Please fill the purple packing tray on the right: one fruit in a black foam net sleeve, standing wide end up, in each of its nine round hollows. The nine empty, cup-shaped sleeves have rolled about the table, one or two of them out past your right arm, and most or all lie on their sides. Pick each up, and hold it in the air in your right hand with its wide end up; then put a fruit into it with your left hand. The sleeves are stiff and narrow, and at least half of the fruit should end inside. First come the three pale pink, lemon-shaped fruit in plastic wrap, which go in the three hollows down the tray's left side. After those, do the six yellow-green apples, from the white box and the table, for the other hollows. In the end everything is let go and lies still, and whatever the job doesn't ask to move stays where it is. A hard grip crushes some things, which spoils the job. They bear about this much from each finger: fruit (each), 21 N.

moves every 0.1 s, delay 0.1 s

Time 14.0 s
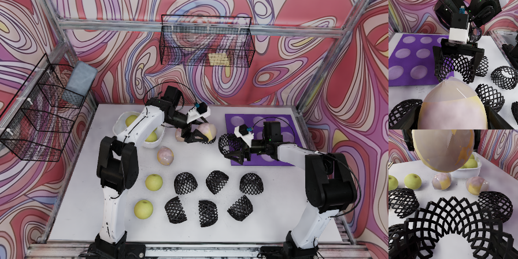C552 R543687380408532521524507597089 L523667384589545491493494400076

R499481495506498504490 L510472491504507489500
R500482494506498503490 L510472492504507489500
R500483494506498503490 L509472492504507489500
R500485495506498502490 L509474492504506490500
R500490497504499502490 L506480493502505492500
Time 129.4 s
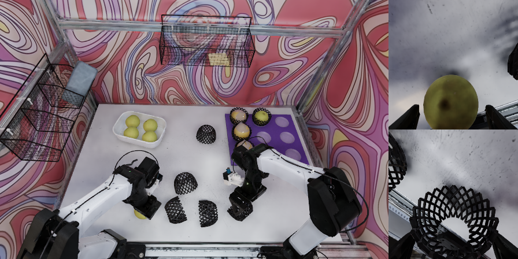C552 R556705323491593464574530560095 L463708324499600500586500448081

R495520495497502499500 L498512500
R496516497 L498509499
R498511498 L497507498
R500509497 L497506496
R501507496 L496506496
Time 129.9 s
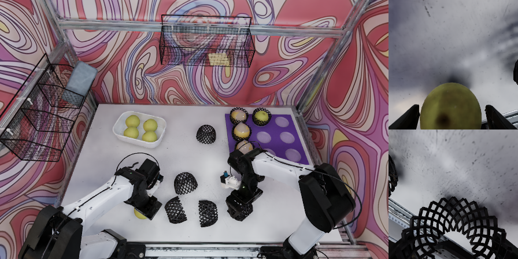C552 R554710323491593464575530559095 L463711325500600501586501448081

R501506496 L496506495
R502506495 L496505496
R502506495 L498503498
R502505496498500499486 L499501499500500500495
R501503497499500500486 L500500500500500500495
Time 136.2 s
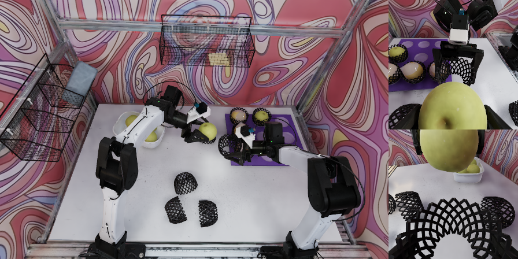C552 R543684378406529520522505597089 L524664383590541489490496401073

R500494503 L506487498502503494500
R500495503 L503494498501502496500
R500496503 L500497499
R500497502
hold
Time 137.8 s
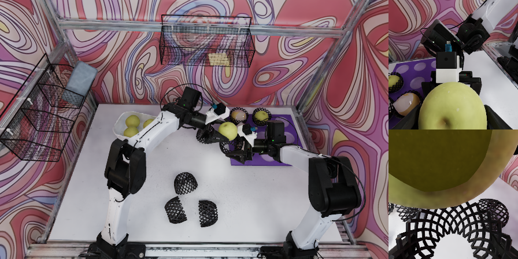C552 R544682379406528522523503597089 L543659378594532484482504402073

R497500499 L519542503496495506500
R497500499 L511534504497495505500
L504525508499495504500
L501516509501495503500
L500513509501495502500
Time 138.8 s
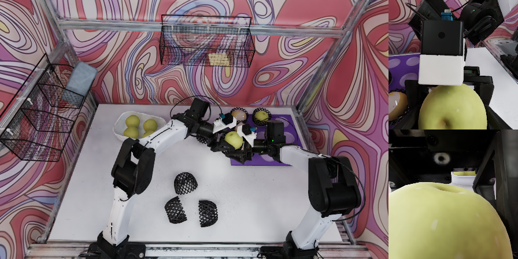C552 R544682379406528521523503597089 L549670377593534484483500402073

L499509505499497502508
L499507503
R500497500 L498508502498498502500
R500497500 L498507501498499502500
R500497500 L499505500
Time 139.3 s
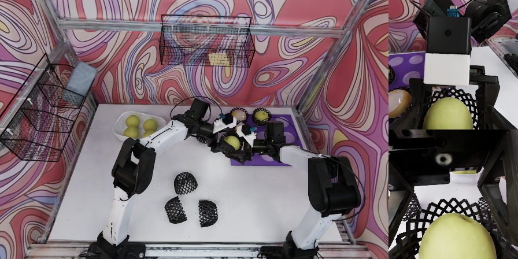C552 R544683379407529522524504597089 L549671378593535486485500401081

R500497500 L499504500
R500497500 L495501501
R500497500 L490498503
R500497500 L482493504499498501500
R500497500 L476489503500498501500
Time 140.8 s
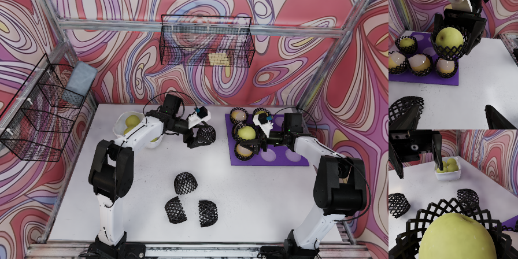C552 R560677387411532532537508593089 L524671384590543502505494400081

R525500506493504499490 L491480496505499500500
R524503507493505499490 L492480495505500500500
R527504509493506499490 L491479495505500500500
R522505508494505499490 L492479495505500499500
R528508513495509498490 L490477496506499499500
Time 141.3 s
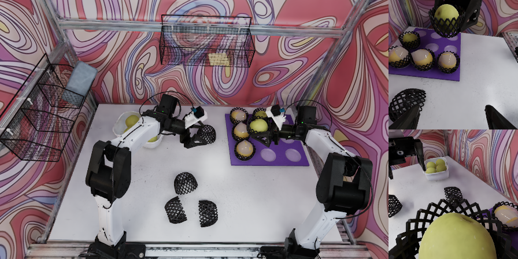C552 R573671394415534540546509589089 L520671385589545504508493401081

R532512515494513497490 L490477496506499499500
R536516523496518495490 L490478496506499499500
R540517530499522494490 L490479496506499499500
R532516527501519495490 L492481495505500499500
R532523524498521496490 L495481495505500499500
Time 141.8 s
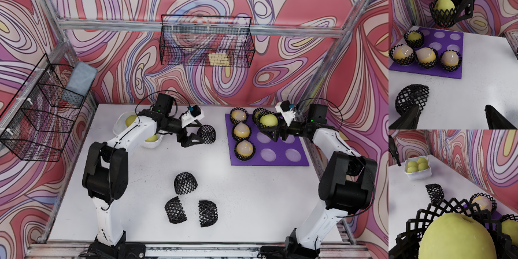C552 R585671401424536554560505580089 L517670386589546507511494401081

R534530522495523496490 L497480495505501499500
R539535524494527496490 L498480494505501499500
R544536525494529496490 L498480494506501499500
R545536525494530496490 L498479495506501499500
R546534526495530496490 L499482495505501499500
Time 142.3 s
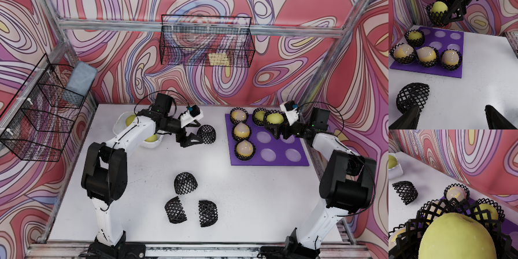C552 R595678409442541570578504563089 L517669385589546508511495401081

R546533526496530496490 L499488497503501499500
R546533525497530495490 L500497499
R546533524497531495490
R546533523497531495490
R547531522497531495490
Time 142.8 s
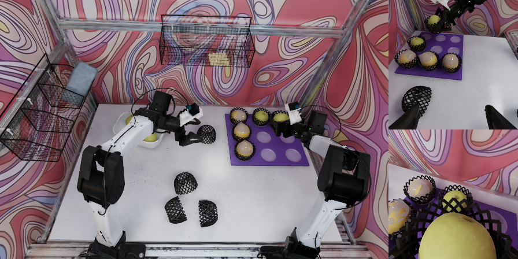C552 R608688418467546582593502536089 L516665384589545509511499401081

R549529522497531494490
R550524524499531493490
R549517527501531492490
R544512529504528493490
R539510530505525494490
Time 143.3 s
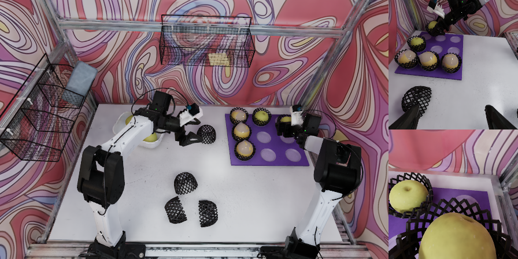C552 R622701425496553585600498505089 L516665384589545509511499401081

R531504531508520496490
R525499531510515497490
R514490532515506499490
R505484533518499501490
R502483525516498501490
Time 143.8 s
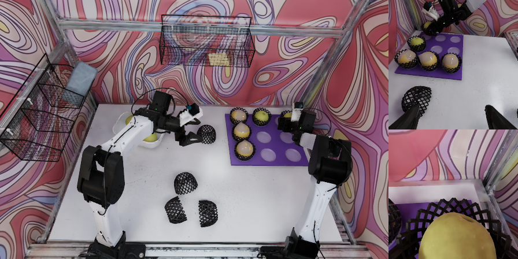C552 R629704436509547588600497491089 L516665384589545509511499401081

R499490522514496501490
R499496519512496501490
R500499516511497501490
R501505511508498501490
R503505508507500500490
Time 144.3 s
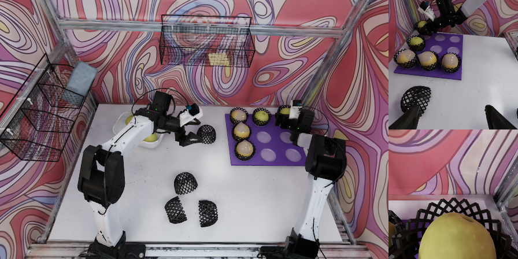C552 R626704443500537593600501500089 L516665384589545509510498401081

R505503508506501500490
R506502507506502499490
R506500507506502499490
R507501506506503499490
R507503505505503499490
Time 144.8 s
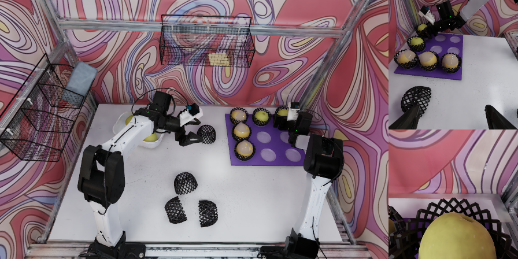C552 R625707444496535594600503503089 L516665384589545509510499401081

R508504504504504499490
R508501504504504498490
R508499504504504498490
R508498504504504498490
R509498503504504498490
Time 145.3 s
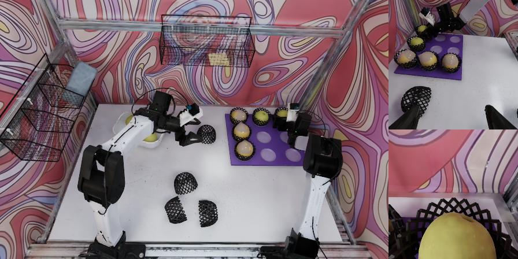C552 R625708445496534594600503503089 L516665384589545509510499401081

R509498503504504498490
R508499503503504499490
R506499502502503499490
R505498501
R503498500
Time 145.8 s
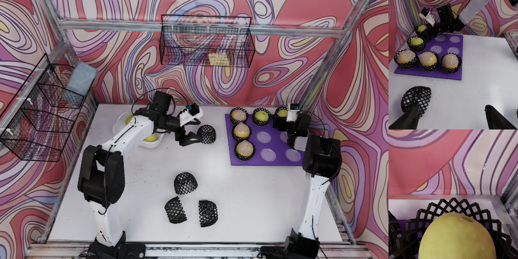C552 R626708445498531595600502502089 L516665384589545509510499401081

R502499500
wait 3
R500502500 L497501502500498501500
R500503500 L494502504499496501500
R500507500 L485506510497491504500
R500511499 L477510515496487506500
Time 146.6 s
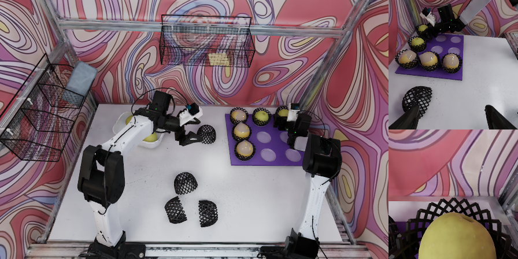C552 R626708446499530595600501501089 L516665385589544510511499401081

R500512499 L468515520494482509500
R500511499 L462518523492478511500
R500506499 L472516515493483509500
R500503500 L471517514493482509500
R499502500 L469518514492481510500
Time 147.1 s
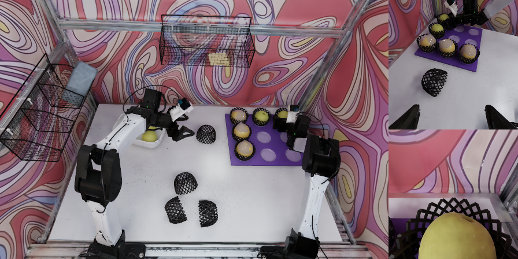C552 R627711446499531595600501501089 L505668394582551524530495405081

R499502500500500500514 L462520517491478511500
R499502499500500500508 L457521520490476511500
R499503499500500500506 L456522520489476512500
R498507498 L457522520489476512500
R498512497496500501500 L458522522489476512500
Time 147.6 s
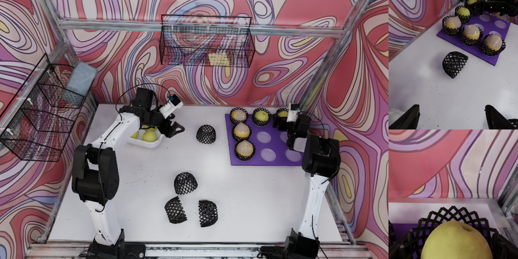C552 R627708446499527596600500501095 L492673401569562538553492416081

R498512496495500501500 L457522522490475512500
R498512496495500501500 L456522521489475512500
R498512496495500501500 L455522520489475512500
R499510497496500501500 L455522520489475512500
R499507497 L455522519489475512500
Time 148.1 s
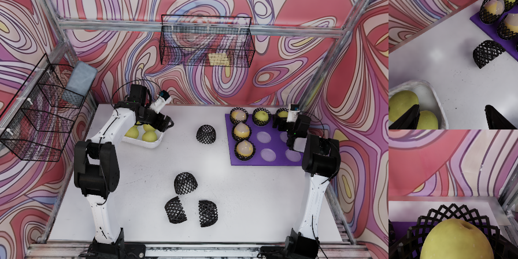C552 R627710446499529596600501501095 L478679411549573547575492434081

R500507496 L456521519489475511500
R500506495 L458520519490476511500
R499506489 L463518515491479510500
R499505484 L468518510492482509500
R500493477 L473517506492485508500
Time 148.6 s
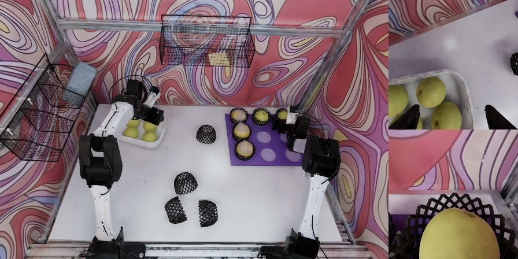C552 R626714444499533595600502500095 L464685421529581550590495456081

R501475473504500499500 L476516505493486507500
R500465468501500500500 L480514503494489506500
R499454470 L483513501495491505500
R498450480504498499500 L487510499496493504500
R491449480503497499500 L488510499496494504500
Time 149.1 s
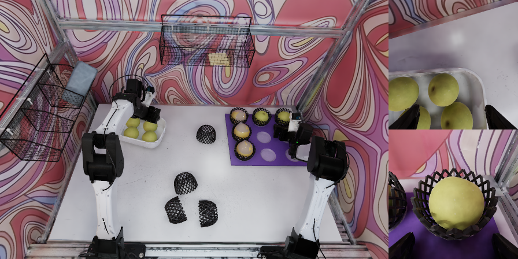C552 R626712432501537593600503498095 L459688424520585549594497466081

R484456475499496500500 L488510500496494504500
R485470478498496500500 L489509500497495504500
R483475475497496499500 L489511499497495504500
R481480471495496499500 L489511499497495504500
R475484463492495499500 L490513500497495504500
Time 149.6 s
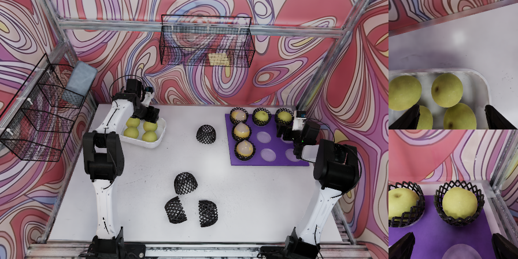C552 R624702423500540592600504499095 L457690425518586548595498469081

R472480462493494498500 L491515500497495504500
R472478463493494498500 L492512500498496504500
R473482461492495498500 L493508500498496504500
R474484461492495498500 L493506500499497503500
R474485461492496497500 L494506500499497503500
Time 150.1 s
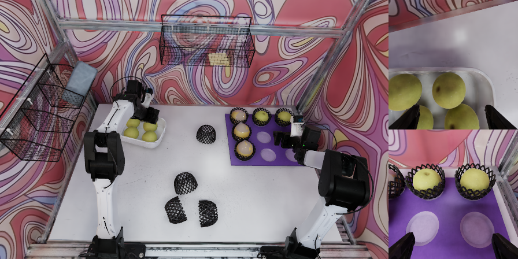C552 R615698408495550586600505503095 L456692425516587547596498471081

R472486464493496497500 L494506499499497503500
R471486466494496497500 L494506499499497503500
R468490468495496497500 L495506499499498503500
R468493469495497497500 L496506498
R467495470495497498500 L498506498
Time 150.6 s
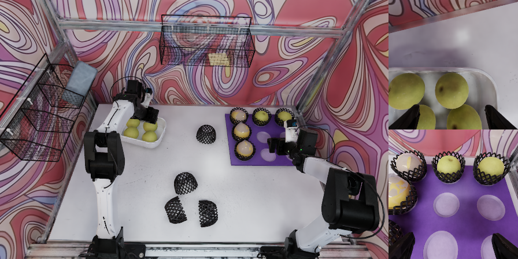C552 R603694395492558581600503508095 L455692425513587548596500473081

R467495470495498498500 L499506498
R468494470495498499500 L500505498
R468495470494499499500 L501503498
R470495470494499499500 L501501499
R470497469494500499500
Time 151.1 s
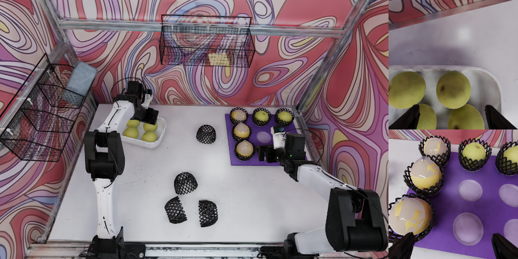C552 R588693384488564576599502514095 L454694425512587547596501473081

R471498468494500499500
R471498468494500499500
R472497469494500499500
R472497470495501500500
R472497470495501500500
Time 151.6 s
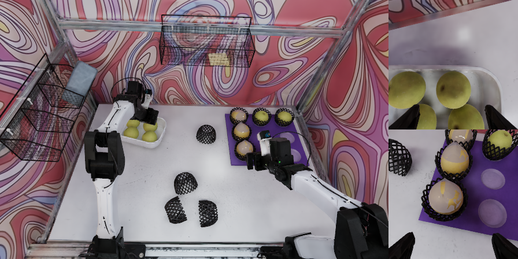C552 R574692374485570570598501519095 L454694425512587547596501473081

R473497470495501500500
R473497470495501499500
R474495472495502499500
R473492474496502500500
R473488476497502501500
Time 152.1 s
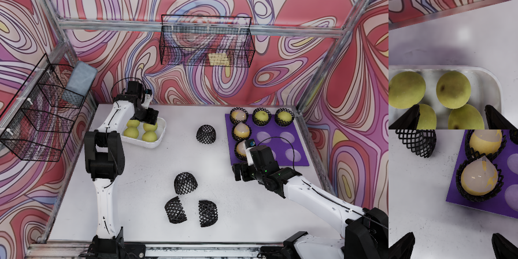C552 R560694361484577562597501524095 L454694425512587547596501473081

R472485478498502501500
R471486478498502501500
R471487478497502501500
R472491477496502500500
R473494477495502500500
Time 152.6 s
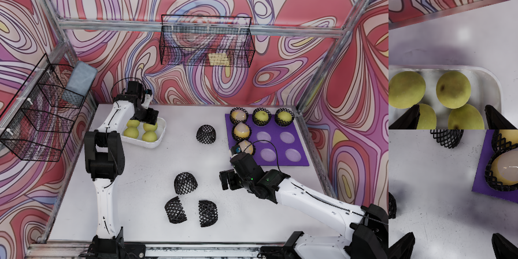C552 R547692352481579558596503527095 L454694425512587547596501473081

R473494476496502499500
R473493477495501499500
R473493476495501498500
R474493477495501497500
R475494475495501495500
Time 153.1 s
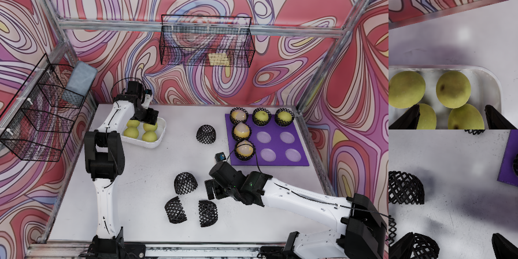C552 R531691341480584550595504531095 L454694425512588547596501473081

R475494475494500495500
R475494475494500494500
R475494476494500494500
R474494475494499494500
R475495474493499494500
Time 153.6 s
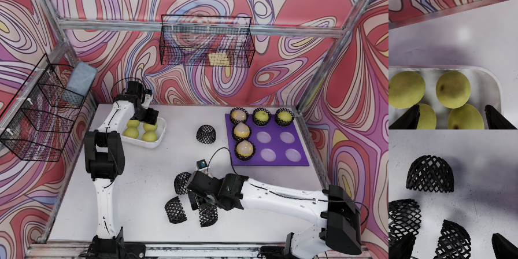C552 R517690331483589542594501535095 L454694425512588547596501473081

R476495473493499494500
R473495473493498496500
R473495474493498497500
R481496480494499498500
R484497482494499497493
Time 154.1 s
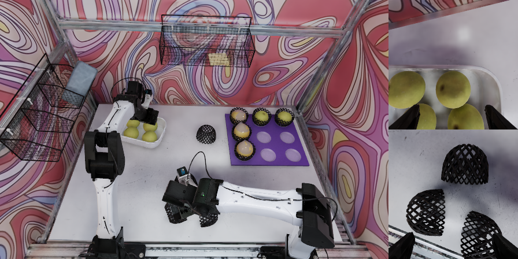C552 R503689322485592535592500539095 L454694425512587547596501473081

R487498483495499496493
R486498483495499496500
R491499485496498497500
R496501488496499497500
R498503490497499497500
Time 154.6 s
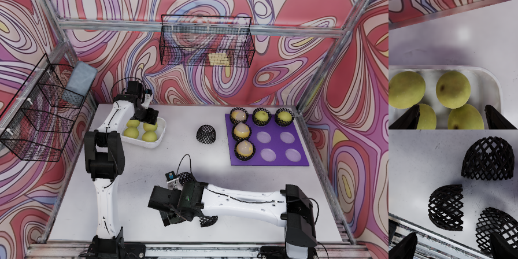C552 R496689317486594531591500540088 L454694425512587547596501473081

R496503491497499497500
R495504491497499497500
R497502492498499498500
R499502495
R500503497
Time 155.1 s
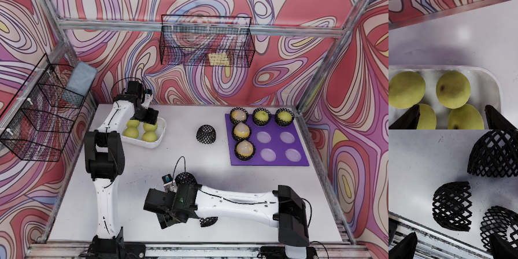C552 R494692316488595528591499541088 L454694425512587547596501473081

R500504499
R501504499
R501503498
R502502498
R503502498
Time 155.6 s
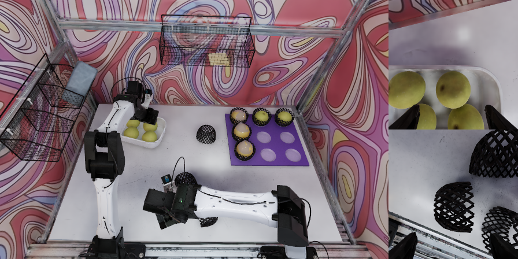C552 R493692316487595528591500541088 L454694425512587547596501473081

R503502498
R503502498
R503502498
R503502498
R503502499
R503502499
R503502499
R502501499
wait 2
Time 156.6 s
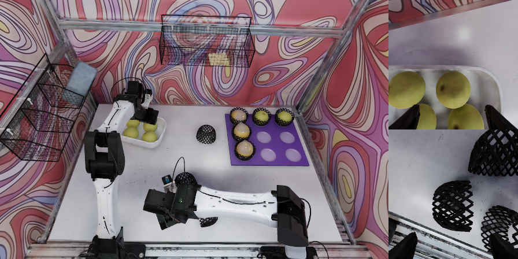C552 R494693315489595528591499541088 L454694425512587547596501473081

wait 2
R498503501
R497506502
R492514505500500501500
R487520508500499503500
R489525510500499502500
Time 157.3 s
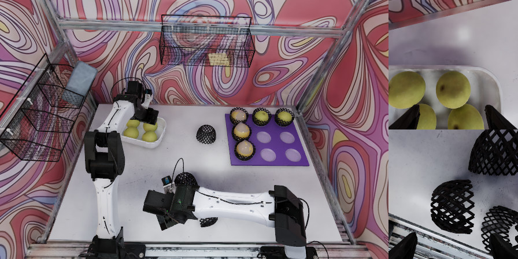C552 R494695315490596527591498541088 L454694425512587547596501473081

R493527511
R494520510
R494513510
R492504508501500503500
R492500506501500503500
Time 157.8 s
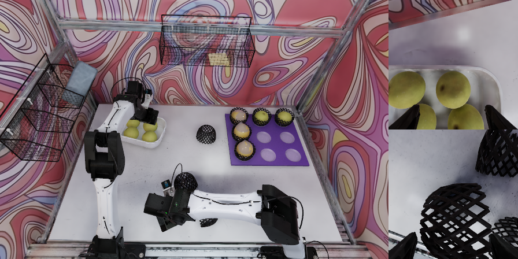C552 R493705317491596526591497542088 L454694425512587547596501473081

R494499506
R495498506
R495497506
R495497505
R496497505501500502470
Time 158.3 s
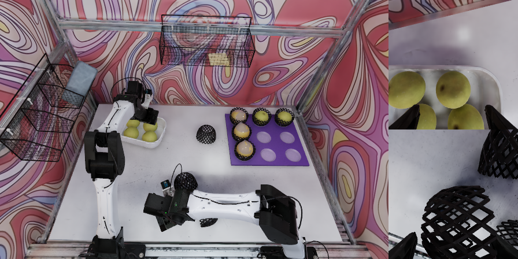C552 R492706317490596526591498542088 L454694425512587547596501473081

R496497503501500502470
R497497502500500501485
R498498501
R498498501
R499498500
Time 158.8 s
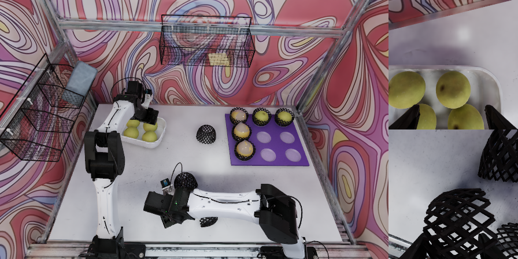C552 R492705318489596527591499542061 L454694425512587547596501473081

R499496500
R500493499
R506483500500498498500
R513474499499496495500
R521458501499492494500
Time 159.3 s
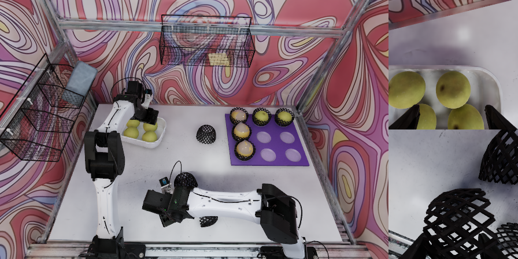C552 R491703319488596527590499543061 L454694425512587547596501473081

R526444503499489494500
R525430506500486497500
R522419508501483501500
R522425509502481503500
R525435508502479502500
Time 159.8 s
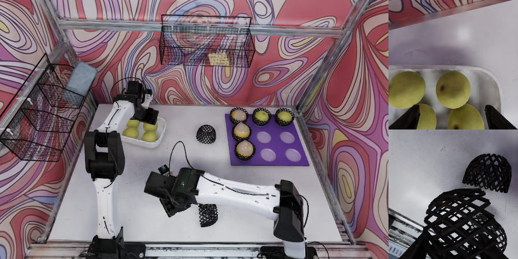C552 R495683323487596526584497555061 L454694425512587547596501473081

R530459507502476501500
R530475508503474502500
R534491508503471502500
R533499508504470503500
R530504508505469504500
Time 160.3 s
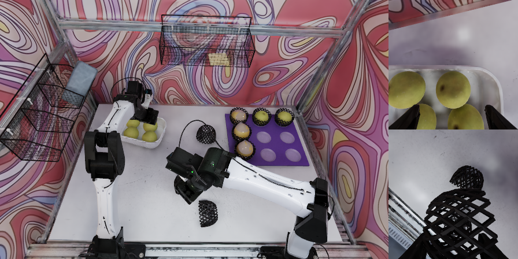C552 R507672328480595523567496575061 L454694425512587547596501473081

R529505507505468505500
R528505507504467506500
R528504507504467506500
R527504507505467507500
R525505506505466507500
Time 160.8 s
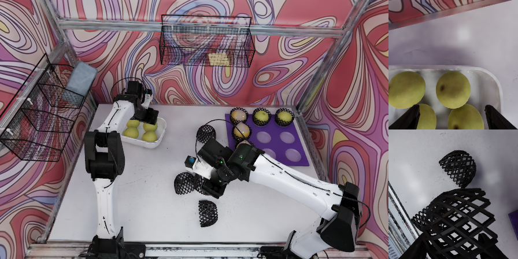C552 R523677334473595516539495592061 L454694425512587547596501473081

R525506506506466508500
R525506506506466508500
R526507505506467507500
R526508504506467506500
R523513498503468504500
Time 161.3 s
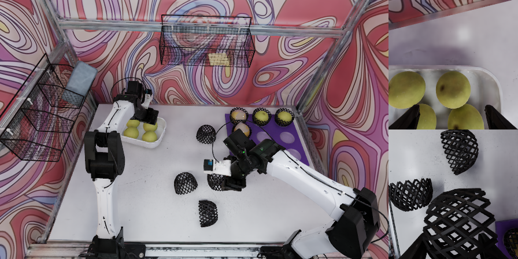C552 R537682340466593509507493599061 L454694425512587547596501473081

R521517492501470502500
R517524484498471499500
R517531477494474497500
R511526478493480497500
R510525478492484497500
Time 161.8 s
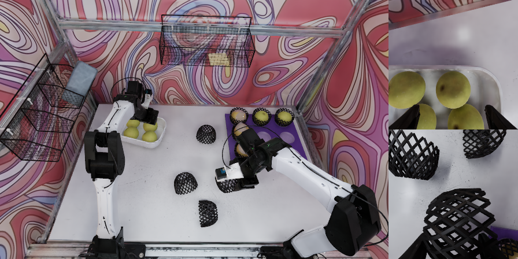C552 R546689342466594502479491597061 L454694425512587547596501473081

R509522480493487498500
R509522480493489498500
R507521482493491498500
R505518486495493499500
R504516488496495500500
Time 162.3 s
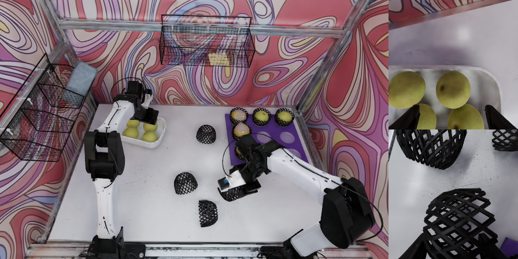C552 R550697338471595491464497593061 L454694425512587547596501473081

R504514488496496500500
R503512489496497500500
R502512490496498500500
R502513490496499500500
R502511489496500500500
